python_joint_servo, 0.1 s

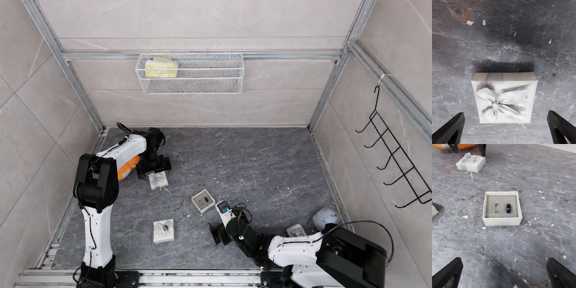R joints 60 72 10 29 21 14, 203 -73 66, 70 49 -51, 58 -82 1, 94. L joints -14 124 97 -64 0 -34, 406 208 49, 0 -1 -100, 35 -94 0, 94. Camera -129 -57 880, 65 0 -76, 0 -100 0
right.servo_j([1.055, 1.263, 0.174, 0.503, 0.373, 0.238])
right.gripper.move(0.094)
left.servo_j([-0.241, 2.168, 1.702, -1.110, 0.004, -0.593])
left.gripper.move(0.094)

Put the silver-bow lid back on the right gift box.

right.gripper.move(0.095)
left.servo_j([-0.241, 2.187, 1.611, -1.004, 0.005, -0.597])
